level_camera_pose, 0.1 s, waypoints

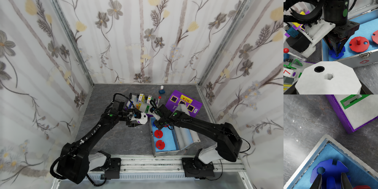R 119 785 376, -29 90 32, 74 0 67, 29. L -3 694 364, 87 48 15, -4 37 -93, 75. Camera 901, 1 77 63, 100 -1 0
R530696344471590532574500567029 L499674341587548515496537407075

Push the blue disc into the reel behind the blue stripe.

R530696344472591531574500568030 L499674341586548515496537407034
